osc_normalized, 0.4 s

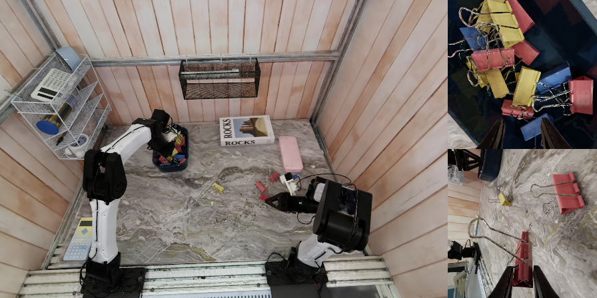R 237 -251 62, 34 82 -47, 20 -55 -81, 21. L 499 182 76, 30 -1 -95, -57 -81 -17, 37. Camera -142 -72 857, 64 -1 -77, -4 -100 -2

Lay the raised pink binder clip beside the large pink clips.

[0.002, 0.002, -0.059, -0.008, -0.012, -0.001, 0.90, 0.000, -0.001, -0.006, 0.000, 0.000, 0.000, 0.17]
